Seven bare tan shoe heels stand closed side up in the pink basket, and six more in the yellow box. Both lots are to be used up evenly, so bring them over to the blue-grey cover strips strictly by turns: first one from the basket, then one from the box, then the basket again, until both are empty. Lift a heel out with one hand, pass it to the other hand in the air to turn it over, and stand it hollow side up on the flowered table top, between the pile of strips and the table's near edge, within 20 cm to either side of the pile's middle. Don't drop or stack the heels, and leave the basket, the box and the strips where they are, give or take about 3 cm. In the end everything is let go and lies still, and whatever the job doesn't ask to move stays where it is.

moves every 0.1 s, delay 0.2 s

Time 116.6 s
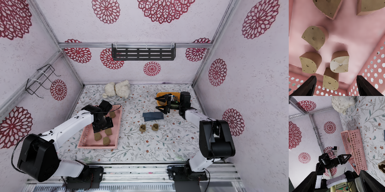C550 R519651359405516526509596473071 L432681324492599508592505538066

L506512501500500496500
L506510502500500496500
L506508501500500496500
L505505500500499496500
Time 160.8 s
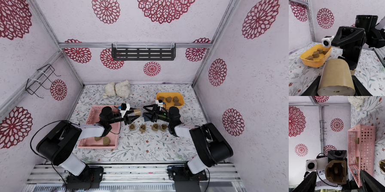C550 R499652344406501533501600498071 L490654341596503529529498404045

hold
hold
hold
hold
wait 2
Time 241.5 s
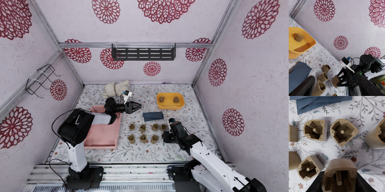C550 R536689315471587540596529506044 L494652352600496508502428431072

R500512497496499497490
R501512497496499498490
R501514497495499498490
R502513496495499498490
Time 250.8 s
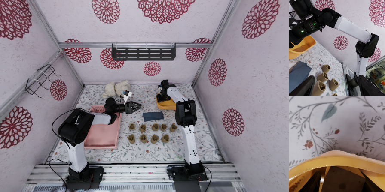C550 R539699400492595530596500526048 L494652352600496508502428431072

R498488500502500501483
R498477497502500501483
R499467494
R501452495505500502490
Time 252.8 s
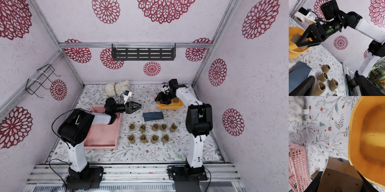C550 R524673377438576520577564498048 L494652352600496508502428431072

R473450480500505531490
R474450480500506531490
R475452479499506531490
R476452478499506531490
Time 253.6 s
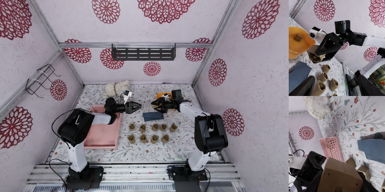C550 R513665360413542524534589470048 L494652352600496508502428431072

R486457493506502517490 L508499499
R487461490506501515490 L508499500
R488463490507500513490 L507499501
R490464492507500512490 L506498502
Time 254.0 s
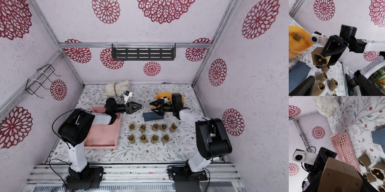C550 R510661357409530528519591464048 L495652351600496507502427431072

R493467495508499509490 L505498502
R493471494506500509490 L506498503
R492473494504502510490 L506498503
R491477492502503511490 L505498504
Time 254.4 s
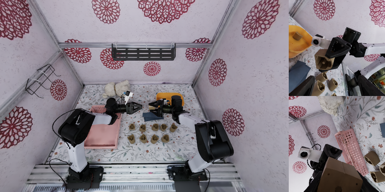C550 R508659356407524529511592462047 L495653351600496508502427431072

R492476495502503510490 L503498504
R496473499506503507490 L502498503
R498472502508502505490 L502498502
R499475501509501503490 L502498502
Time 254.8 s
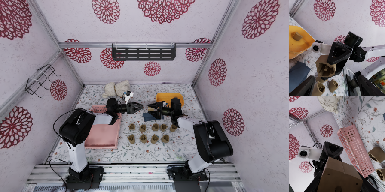C550 R506659353407519530504589455047 L496653352600496508503427431072

R499477500509501503490 L502498502
R499478500509500502490 L501499501
R499481500508500502490
R499487500505500501490
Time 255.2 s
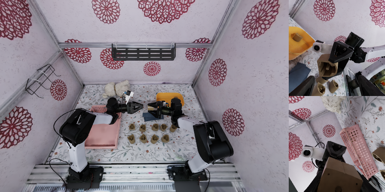C550 R506656354407516532501591458047 L497652352600496508502428431072

R499493500
R499498500
hold
hold
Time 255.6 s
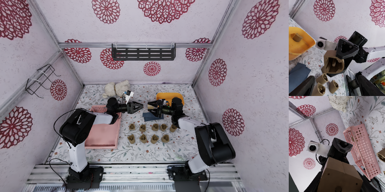C550 R506653353406514532501593462047 L497652352600496508503428431072

hold
L509499500503506497500
L517499501506511493500
L529500502503510494500
L536501499499506497500
L529494494499504498500
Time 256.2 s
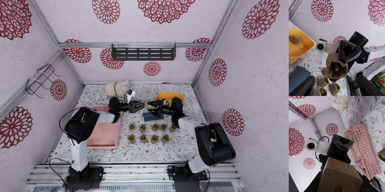C550 R506653353406514532501593462047 L501654355600492503496430429072

L520491495
L507496500499500499460
L500501504498499500460
L499501504498499500477
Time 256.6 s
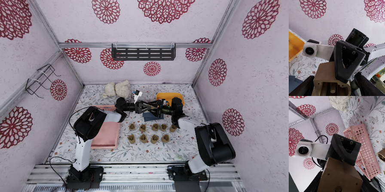C550 R506653353406514532501593463047 L510652352599490497491432428053

R501501502 L499499501499500500487
R501501501 L499499501499500500487
L499499501499500500487
R503502501499500500525
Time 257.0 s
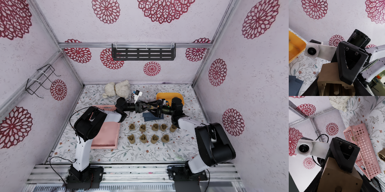C550 R506653353406513532501593463047 L510653353600490498492431428044

R506503500497499500525
R511503496497499500519 L489503501496499503490
R517502494 L480507502493498506490
R521499490500499500500 L476510491490495511490
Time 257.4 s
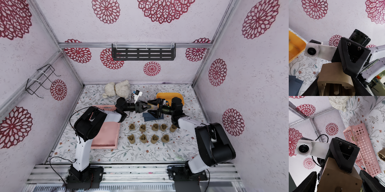C550 R506653353406514532501592461071 L510653353600490499492430429044

R522497486502499500500 L477509478489492516490
R510497483508499499500 L483504464492491519490
R499498482513498498500 L487505460493490522490
R491501482520497497500 L488514458493489524490
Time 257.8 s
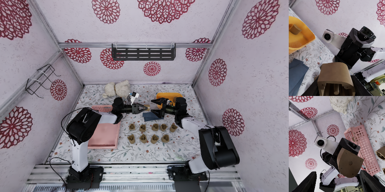C550 R513650352407513535500593463071 L503656349600504507507421439044

R489500484526498496500 L487524458490489527490
R489502485529498496500 L485530459489488528490
R490503487530499495500 L484531459488488529490
R490501487531499495500 L484525460490488528490
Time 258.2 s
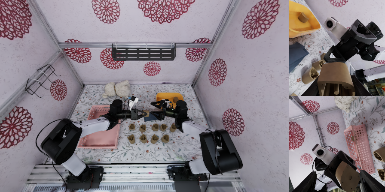C550 R510651347406510534503598479071 L501656337596525515529420447044

R490502487531499495500 L485519461491488527490
R490503487531499494500 L484521461491488527490
R490505487530499494500 L483523461490488527490
R490507487530499494500 L483523462489487526490
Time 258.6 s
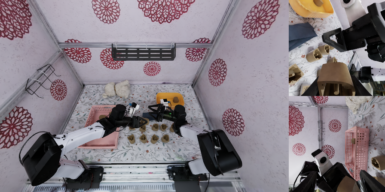C550 R506650343406504533507599508071 L500660323585549520553426458044

R490508487529499494500 L483519464490487525490
R493505489526500495500 L484520465490486525490
R496500491524500496500 L484523466489486525490
R499500494517501498500 L485525467489486524490
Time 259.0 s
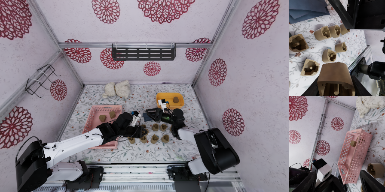C550 R502651339405500531511594534071 L499667310568571518572438470044

R501503496510501499500 L485527469489486524490
R501507496505501499500 L487531472489486524490
R501509497 L489531474489486522490
R501511497 L491533481491486519490
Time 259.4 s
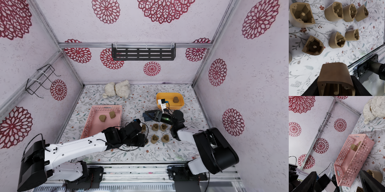C550 R502648338405496531511588547072 L499674298550586515587453484044

R500511497 L492534487492488517490
R500509498 L491525493495490512490
R500504499 L491521497497493509490
L491516498499496507490
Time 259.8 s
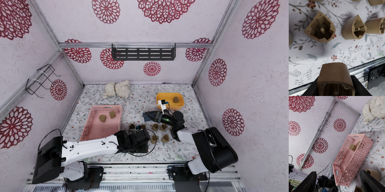C550 R502651337405497532513588547072 L499685293533594510594467497044

L491517498499498506490
L491518498499499506490
L492515497499499505490
L491515497499499505490
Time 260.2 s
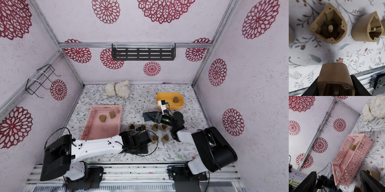C550 R502650337405496532512587548072 L499689293529595509596471500044

L490514497499499505490
L491514497499500506490
L492514497499500506490
L493514498499500506490
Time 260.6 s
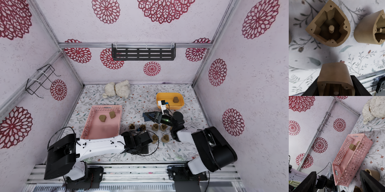C550 R502651337405496532513587548072 L499691293528596508596472500044

L494509498500500505490
L495504498500500503490
L496501499
L496500499
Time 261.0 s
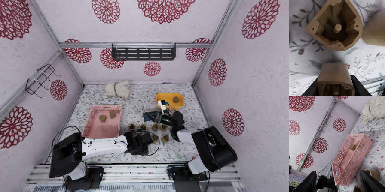C550 R502651337405496532513587548072 L498695293524597507597476501044

L496500499
L495500499
L495500499
L496500499
L497500499
L497499499
L498499499
hold
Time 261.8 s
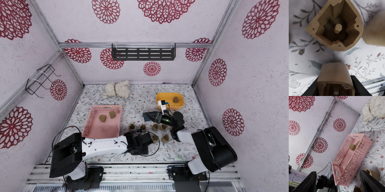C550 R502651337405496532513587548072 L498695293523597507597476501044

hold
hold
hold
L499507499500500500507
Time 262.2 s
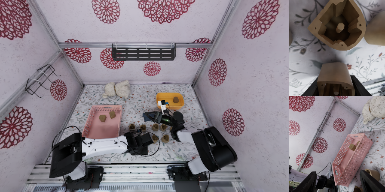C550 R502651337405496532513587548072 L497695293523597507597477501044

L497515499500500501500
L495512498500500501516
L493508498500499502516
L493502498500499501510
L493498498
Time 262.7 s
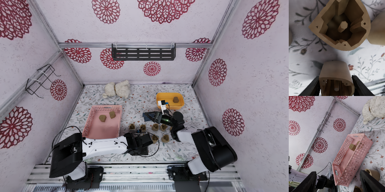C550 R502651337405496532513587547072 L497696292522597507597477501059

L494486502500499498500
L496475505501499495500
L492468504502499495500
L489465502502499496500
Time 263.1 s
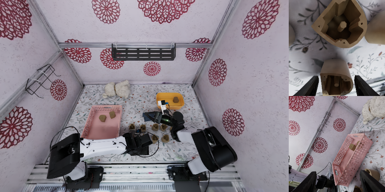C550 R502651337405496532513587547072 L497691293526596509597474501059

L484464504502499499508
L480463507502500503508
L477466514502500504500
L473469519503501504500
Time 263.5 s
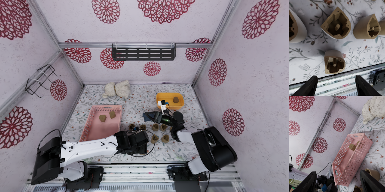C550 R502651337405496532513587547072 L493680293529595511596471502067

L467477522504502505500
L465482523504503506500
L463489523504504506500
L462494523503505507500
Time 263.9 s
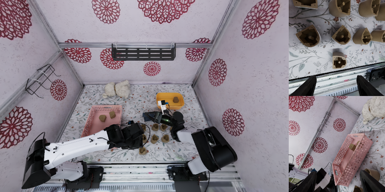C550 R502651337405496532513587547072 L485671299526595515596473503067

L462496524504505506500
L462498524504505506500
L463500524504506506500
L463503524503506506500
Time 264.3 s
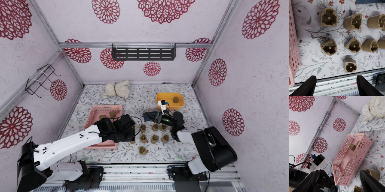C550 R502651337405496532513587547072 L474668307522596519597477502067

L465505525503506505500
L467505525503506504500
L468508525503507504500
L469511525502507504500
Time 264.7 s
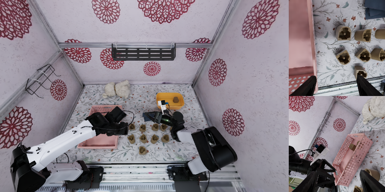C550 R502651337405496532513587547072 L462667317518596523598481501067

L469511525503507504500
L471510526503507503500
L471511527503507503500
L471512528504507503500
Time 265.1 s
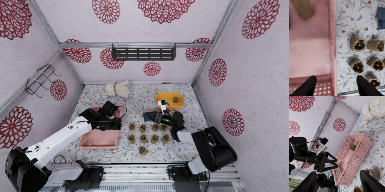C550 R502651337405496532513587547072 L450668325514596526599486500067

L472514529503507503500
L472515529503508503500
L472516530504507503500
L472515531505507503500
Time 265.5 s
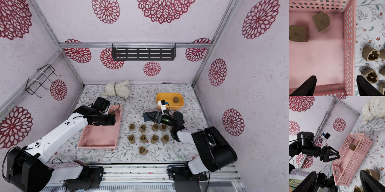C550 R502651337405496532513587547072 L439670333510595529599490498067

L473516531505507502500
L472518531505507502500
L472519530504507503500
L475519527504507502500
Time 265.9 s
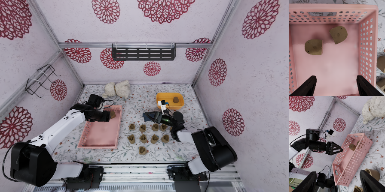C550 R502651337405496532513587547072 L427673342506594533600495497067

L484517521503506501500
L488516518504506501500
L491517515503505500500
L491519513502504500500
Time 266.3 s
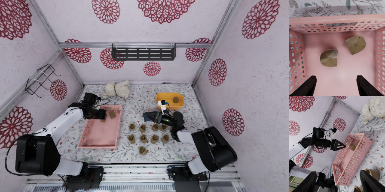C550 R502651337405496532513587547072 L419677348503594535600499494067

L492519511501504500500
L494517509501504500500
L496514507501503499500
L499514506501503499500
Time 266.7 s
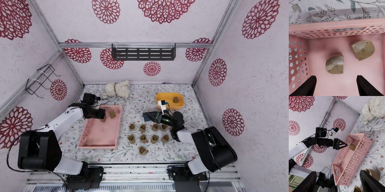C550 R502651337405496532513587547072 L416680351502593537600501493067

L501516504501503499500
L502518503501503499500
L503519503501503500500
L503515504
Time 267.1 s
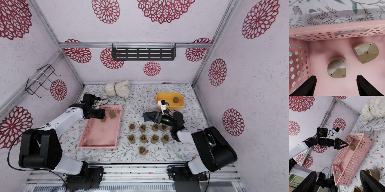C550 R502651337405496532513587547072 L415682351502593538600501492067

L502512504
L502510503
L502510502
L502510501
